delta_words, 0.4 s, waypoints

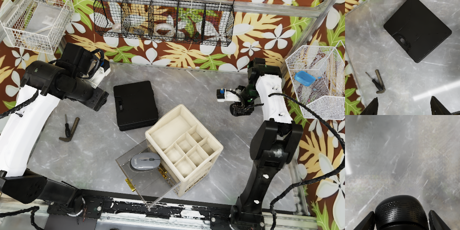R 291 746 490, -12 99 11, 16 -9 98, 62. L -241 582 419, 5 89 45, 86 18 -47, 66. Camera 887, 2 86 52, 100 -3 0

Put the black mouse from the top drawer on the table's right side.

R right 37 down 66 away 33 tipnear 7 cw 8 close 40 L open 1
